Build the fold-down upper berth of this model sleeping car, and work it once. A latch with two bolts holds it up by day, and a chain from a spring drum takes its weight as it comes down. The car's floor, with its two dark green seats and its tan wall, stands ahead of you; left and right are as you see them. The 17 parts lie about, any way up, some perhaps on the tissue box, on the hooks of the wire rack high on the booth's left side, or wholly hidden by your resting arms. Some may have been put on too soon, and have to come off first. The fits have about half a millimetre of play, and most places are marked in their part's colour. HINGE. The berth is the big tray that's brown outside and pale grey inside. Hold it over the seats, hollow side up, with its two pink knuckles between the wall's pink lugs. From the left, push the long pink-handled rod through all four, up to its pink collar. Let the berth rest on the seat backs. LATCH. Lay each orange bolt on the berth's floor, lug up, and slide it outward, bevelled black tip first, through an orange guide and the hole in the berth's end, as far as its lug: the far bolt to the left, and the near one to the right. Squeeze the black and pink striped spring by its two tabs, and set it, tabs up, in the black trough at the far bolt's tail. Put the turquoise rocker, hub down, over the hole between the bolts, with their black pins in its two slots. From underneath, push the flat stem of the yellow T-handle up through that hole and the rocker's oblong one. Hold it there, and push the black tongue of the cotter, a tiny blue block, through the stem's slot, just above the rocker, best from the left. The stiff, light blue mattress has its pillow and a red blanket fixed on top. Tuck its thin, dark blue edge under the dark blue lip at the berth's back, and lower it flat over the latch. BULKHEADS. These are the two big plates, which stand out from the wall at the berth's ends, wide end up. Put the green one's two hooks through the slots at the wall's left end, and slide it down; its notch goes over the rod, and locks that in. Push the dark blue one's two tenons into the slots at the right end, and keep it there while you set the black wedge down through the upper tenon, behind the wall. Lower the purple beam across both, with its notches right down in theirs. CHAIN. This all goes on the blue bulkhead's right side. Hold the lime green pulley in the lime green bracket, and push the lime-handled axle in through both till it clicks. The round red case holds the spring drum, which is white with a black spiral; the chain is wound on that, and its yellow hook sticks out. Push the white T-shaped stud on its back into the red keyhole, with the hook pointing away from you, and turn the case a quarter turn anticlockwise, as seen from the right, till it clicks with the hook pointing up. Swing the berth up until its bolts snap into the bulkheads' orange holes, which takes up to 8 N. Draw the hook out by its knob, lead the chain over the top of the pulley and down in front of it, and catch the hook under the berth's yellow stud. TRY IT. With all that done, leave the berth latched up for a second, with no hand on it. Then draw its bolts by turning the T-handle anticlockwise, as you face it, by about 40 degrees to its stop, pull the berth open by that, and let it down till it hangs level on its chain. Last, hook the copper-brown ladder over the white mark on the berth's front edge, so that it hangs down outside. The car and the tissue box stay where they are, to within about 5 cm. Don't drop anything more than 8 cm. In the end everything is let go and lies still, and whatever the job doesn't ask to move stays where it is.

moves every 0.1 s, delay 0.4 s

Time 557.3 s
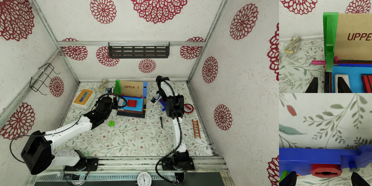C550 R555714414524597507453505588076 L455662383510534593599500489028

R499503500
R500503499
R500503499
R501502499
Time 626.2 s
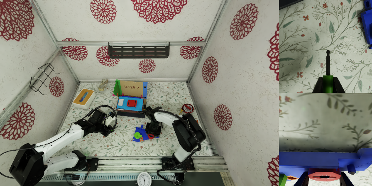C550 R521715332490597478596504474042 L454701338544587522578475443013

R509512498499499495490 L523499487476477505490
R509512498499498495490 L524498486476479504490
R509512498499498495490 L523498486475479504490
R509512498499498495490 L523498485475480504490
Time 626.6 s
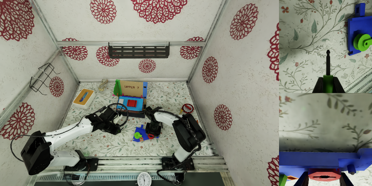C550 R521715332490597478596504474042 L466698334540591510587466463014

R509512498499498495490 L522498485474480504490
R509512498499498495490 L522497485474481504490
R509512498499498495490 L521497486474481504490
R508512498499498495490 L520497486474482504490
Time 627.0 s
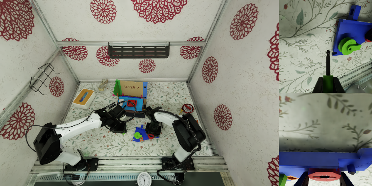C550 R521715332490597478596504474042 L476695332538592497592462488013

R508512498499498495490 L518498487473482504490
R509512498499498495490 L516498488473482504490
R509512498499499495490 L514498490473482504490
R509512498499499495490 L512497492473482505490
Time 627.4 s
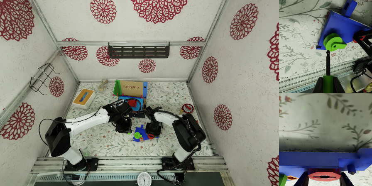C550 R521715332490597478596504474042 L485692330540590483591462513014

R509512498499498495490 L510496494473482505490
R509512498499498495490 L508496496472482504490
R509512498499498495490 L503497500472482504490
R509512498499498495490 L501497503472482504490
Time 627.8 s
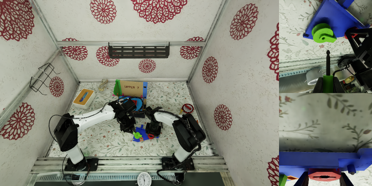C550 R521715332490597478596504474042 L493689329544585471587467536014

R508512498499498495490 L499505504475485504490
R508512498499498495490 L497512502480488504490
R509512498499498495490 L496515499484492504490
R509512498499499495490 L496517498489495504490
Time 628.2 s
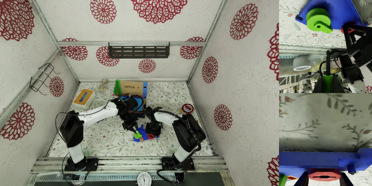C550 R521715332490597478596504474042 L497686329550577460580478556014

R509512498499499495490 L495520497492497504490
R509512498499498495490 L494522498493498504490
R509512498499498495490 L494523498494498504490
R509512498499498495490 L494523499494498504490
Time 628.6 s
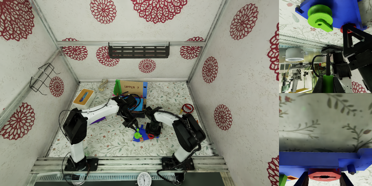C550 R521715332490597478596504474042 L497686331554571454573487567014

R509512498499498495490 L494523498494498504490
R509512498499498495490 L493520498494498504490
R509512498499498495490 L493517498495499504490
R509512498499498495490 L493514498495499504490
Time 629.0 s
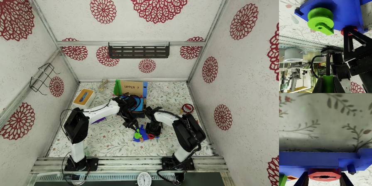C550 R521715332490597478596504474042 L498688331554570453573488568014

R508512498499498495490 L493514497495499504490
R508512498499498495490 L493513497495499504490
R509512498499498495490 L493513497495499503490
R509512498499499495490 L494512497495499503490
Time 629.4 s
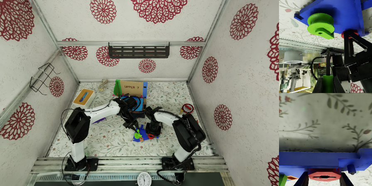C550 R521715332490597478596504474042 L498690331554570453573489568014

R509512498499499495490 L495508497497499502490
R509512498499498495490 L498503498
R509512498499498495490
R509512498499498495490 L501498500
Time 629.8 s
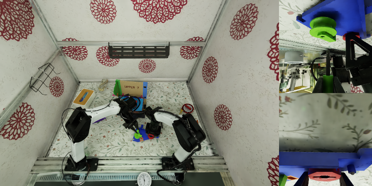C550 R521715332490597478596504474042 L497693331553570452572492569014

R508512498499498495490 L501497500
R509512498499498495490 L501497500
R509512498499498495490 L500498500
R509512498499499495490 L500498500
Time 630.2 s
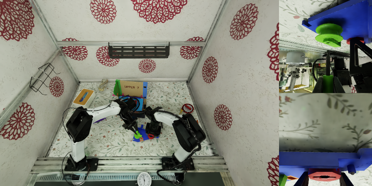C550 R521715332490597478596504474042 L496694331553569451572494569014

R508512498499498495490 L500498500
R509512498499498495490 L500498500
R509512498499498495490 L500498500
R509512498499499495490 L500498500
R509512498499498495490 L500498500
R509512498499498495490
R509512498499498495490
R509512498499498495490
R509512498499498495490 L500498500
R508512498499498495490
R508512498499498495490
R509512498499498495490
R509512498499499495490
R509512498499499495490
R509512498499498495490 L500503500501500501490
R509512498499498495490 L500506499503499501490
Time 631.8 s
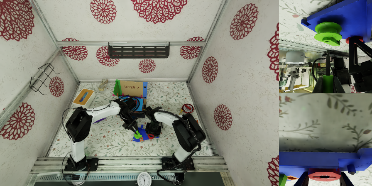C550 R521715332490597478596504474042 L496694331553569451572494569014

R509512498499498495490 L500507499504499501490
R508512498499498495490 L500508500504499501490
R508512498499498495490 L502507503504499501490
R509512498499498495490 L502507503503500501490
R509512498499499495490 L501506502
R509512498499499495490 L500505501
R509512498499498495490 L500506501
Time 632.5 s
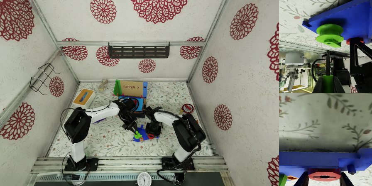C550 R521715332490597478596504474042 L496695330554570453571493570014

R509512498499498495490 L500506501
R509512498499499495490 L500505501
R509512498499498495490 L500504500
R509512498499498495490 L500504499
R509512498499498495490 L500503499
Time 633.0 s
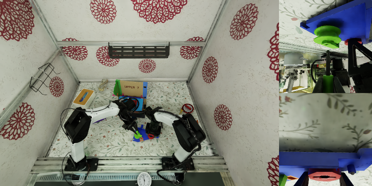C550 R521715332490597478596504474042 L496695331554570454570492571014

R508512498499498495490 L500503499
R509512498499498495490 L500502500
R509512498499498495490 L500502500
R509512498499499495490 L500502499
